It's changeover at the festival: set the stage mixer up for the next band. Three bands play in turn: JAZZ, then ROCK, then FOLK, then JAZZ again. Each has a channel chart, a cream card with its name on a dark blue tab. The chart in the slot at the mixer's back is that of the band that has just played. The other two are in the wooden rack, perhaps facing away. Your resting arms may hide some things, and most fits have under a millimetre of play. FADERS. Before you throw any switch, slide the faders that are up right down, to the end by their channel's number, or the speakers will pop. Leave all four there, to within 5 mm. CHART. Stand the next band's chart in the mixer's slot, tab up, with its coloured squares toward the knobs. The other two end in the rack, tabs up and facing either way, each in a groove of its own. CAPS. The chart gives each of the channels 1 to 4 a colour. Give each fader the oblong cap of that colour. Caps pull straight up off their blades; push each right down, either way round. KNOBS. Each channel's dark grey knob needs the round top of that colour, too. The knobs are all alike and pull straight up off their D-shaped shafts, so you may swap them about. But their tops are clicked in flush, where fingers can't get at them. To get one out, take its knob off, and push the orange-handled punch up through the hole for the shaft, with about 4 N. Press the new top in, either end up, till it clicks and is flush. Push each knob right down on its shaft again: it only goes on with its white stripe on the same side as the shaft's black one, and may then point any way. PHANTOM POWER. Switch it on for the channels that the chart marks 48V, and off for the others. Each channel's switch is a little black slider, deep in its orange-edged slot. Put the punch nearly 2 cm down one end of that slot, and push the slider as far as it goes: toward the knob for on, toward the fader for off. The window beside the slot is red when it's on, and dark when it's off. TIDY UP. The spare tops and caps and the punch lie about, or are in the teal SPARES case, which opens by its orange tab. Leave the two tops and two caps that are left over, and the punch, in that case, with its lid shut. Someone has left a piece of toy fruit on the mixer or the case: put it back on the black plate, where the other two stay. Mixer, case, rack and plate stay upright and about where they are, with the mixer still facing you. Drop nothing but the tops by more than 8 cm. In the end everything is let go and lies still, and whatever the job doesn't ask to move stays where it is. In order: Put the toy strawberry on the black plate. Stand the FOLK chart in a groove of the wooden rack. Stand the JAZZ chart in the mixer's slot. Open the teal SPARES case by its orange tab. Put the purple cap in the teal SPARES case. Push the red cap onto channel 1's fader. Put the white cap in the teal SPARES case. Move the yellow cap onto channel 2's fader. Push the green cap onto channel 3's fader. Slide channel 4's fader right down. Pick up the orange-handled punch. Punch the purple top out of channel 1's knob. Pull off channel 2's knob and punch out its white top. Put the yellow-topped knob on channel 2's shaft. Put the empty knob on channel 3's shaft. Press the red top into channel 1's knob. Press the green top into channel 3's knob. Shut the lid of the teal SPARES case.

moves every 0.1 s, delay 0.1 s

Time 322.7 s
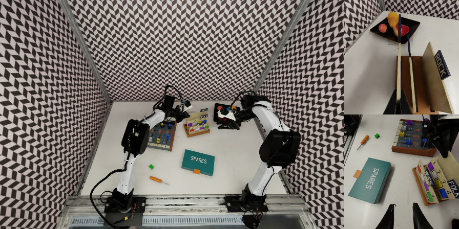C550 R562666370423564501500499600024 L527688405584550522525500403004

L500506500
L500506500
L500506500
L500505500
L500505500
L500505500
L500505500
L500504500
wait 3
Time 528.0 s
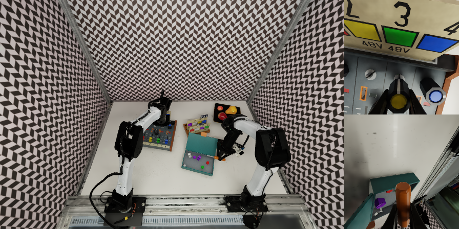C550 R564699336463580453512454412015 L482700397499594533600501500027

L501497502
hold
L500501502
L501501501
L500501501
L500501502
L499502501
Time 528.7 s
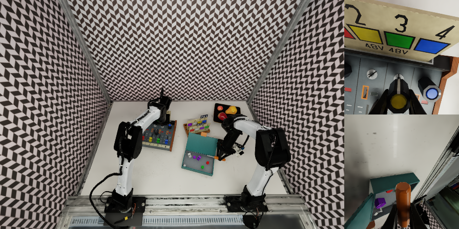C550 R564699336463580453512454412015 L482698398500594534600501500027

L500502500
hold
L499502499
L498502499
L498502499
L499502499
L499502499
L499500499498516503490
L498497498498533506490
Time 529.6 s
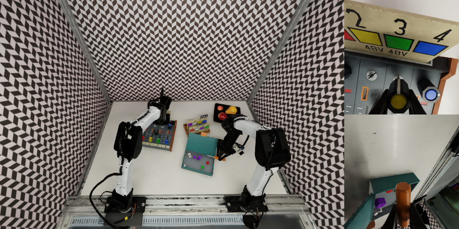C550 R564699336463580453512454412015 L482698398500594535600501498027

L492495500498550506490
L484493501498560504490
L474495503499558501490
L471495504501555499490
L480498503502546495490
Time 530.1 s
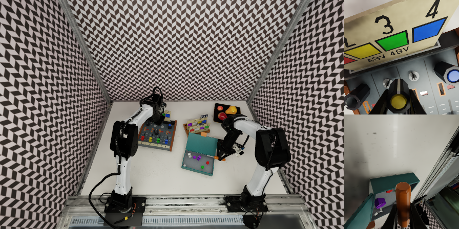C550 R564699336463580453512454412015 L473699400510595529585506448027

L489502501501538492490
L501505498500527492490
L508508497498519494490
L511510496497512495490
L510510497496508496490
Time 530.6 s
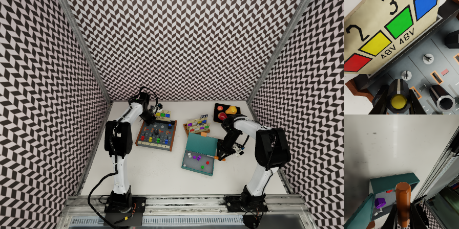C550 R564699336463580453512454412015 L466698401523594526563506422027

L509510497496505496490
L508510497496504496490
L507510497496503496490
L507510497496503496490
L506508498496502497490
